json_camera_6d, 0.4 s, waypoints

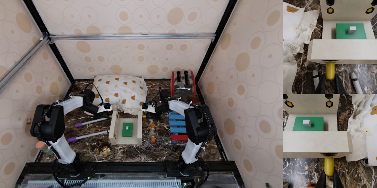R 38 151 885, -71 45 54, 1 -77 64, 14. L -222 150 886, 70 46 55, -2 77 -63, 14. Camera 866, 0 -64 -76
{"right": {"position": [0.038, 0.151, 0.885], "rotation": [-0.705, -0.461, -0.539, 0.010, -0.766, 0.643], "gripper": 0.014}, "left": {"position": [-0.222, 0.150, 0.886], "rotation": [0.715, -0.435, -0.547, -0.016, 0.773, -0.635], "gripper": 0.014}}

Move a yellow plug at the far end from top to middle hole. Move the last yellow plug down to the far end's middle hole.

{"right": {"position": [0.038, 0.155, 0.888], "rotation": [-0.711, -0.465, -0.527, 0.007, -0.754, 0.656], "gripper": 0.007}, "left": {"position": [-0.223, 0.154, 0.891], "rotation": [0.716, -0.455, -0.529, -0.009, 0.752, -0.659], "gripper": 0.006}}
